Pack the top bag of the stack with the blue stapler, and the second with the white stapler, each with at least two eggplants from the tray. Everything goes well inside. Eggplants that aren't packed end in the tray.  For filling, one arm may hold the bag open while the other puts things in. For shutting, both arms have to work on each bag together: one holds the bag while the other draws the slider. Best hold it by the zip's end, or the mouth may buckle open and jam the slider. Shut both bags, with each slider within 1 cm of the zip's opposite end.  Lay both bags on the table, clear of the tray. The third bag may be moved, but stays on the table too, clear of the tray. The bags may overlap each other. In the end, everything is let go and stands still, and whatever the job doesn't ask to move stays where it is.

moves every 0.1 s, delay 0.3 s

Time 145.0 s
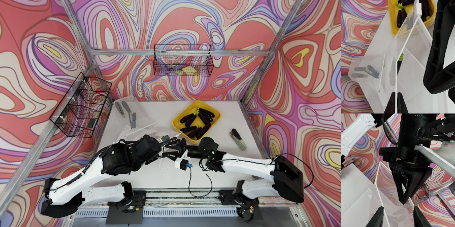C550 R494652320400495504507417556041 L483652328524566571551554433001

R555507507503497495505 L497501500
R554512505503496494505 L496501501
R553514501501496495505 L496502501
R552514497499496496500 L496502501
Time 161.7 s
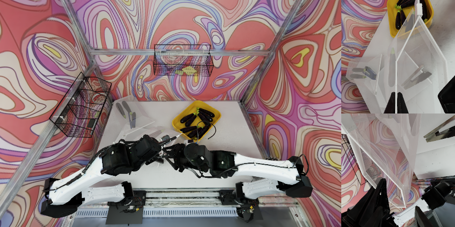C550 R495652316421545541524585453044 L484652328525566571552552433001

R502509499499500497500
R501506499
R501504500
R500502500
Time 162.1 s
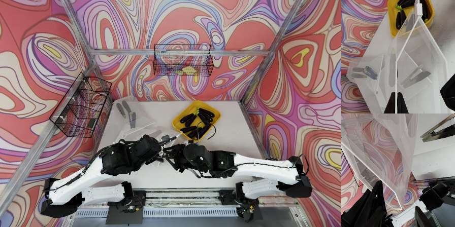C550 R495654316422547541526584452044 L484652328525565571552553433001

hold
hold
hold
R509491493501499500500 L499500501
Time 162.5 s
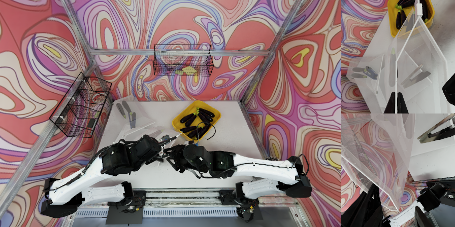C550 R496655316423549541527583452044 L484652328525565571552553433001

R518484487502499499500 L498499502501501502499
R523488486508494494500 L496497506
R524493488513489491500 L494494509502500503499
R518515496523480482513 L494491513503501502499
R513538502531473474513 L496488514504502502499
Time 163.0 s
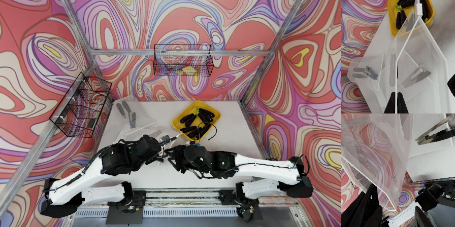C550 R498655315424550541529583452044 L483652329525565572551554433001

R508557506536464468517 L497485515505503501499
R504560509539459467511 L498484515505504501499
R499557510540453470515 L500484514504505500499
R494556509540448472510 L501484513504505500499
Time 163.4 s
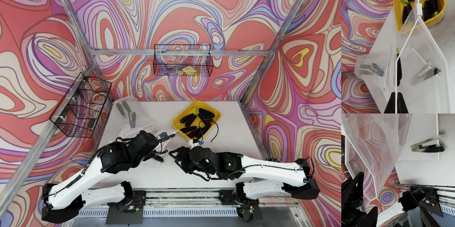C550 R505661314428556540550583475059 L479651333519565574550558436001

R491553512541445475515 L504487510503505499499
R488550515541442479510 L506489507503505498499
R484546518541442484505 L508491505502505497499
R480541522540442488500 L508492503502504497499
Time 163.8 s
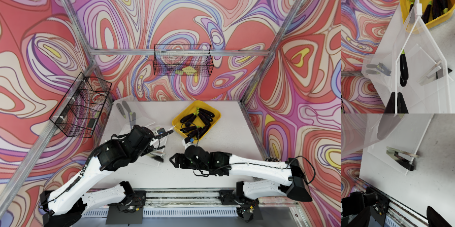C550 R509684320437570533577558525079 L475648337516562576548563439001

R475534521535449493500 L509492502502503496499
R472527520530455497500 L508492502501503496499
R474519515523465501500 L508493502501502496499
R477513511517473502500 L508493502501503496499
